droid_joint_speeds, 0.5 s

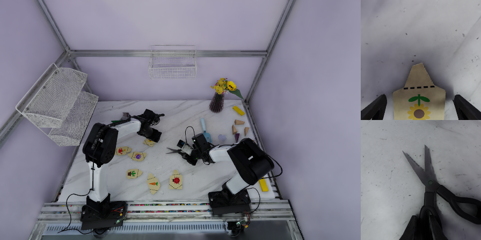R joints 27 86 25 6 -19 -26, 248 -111 16, 33 55 -77, 86 -51 0, 16. L joints -29 121 83 -35 0 0, 399 79 18, 26 -15 -96, -50 -87 0, 88. Camera -179 -38 904, 62 -6 -79, -10 -100 0

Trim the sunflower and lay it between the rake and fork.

[0.00, 0.01, 0.00, 0.00, 0.00, 0.00, 0.84, 0.00, 0.00, 0.01, -0.01, 0.00, 0.00, 0.07]
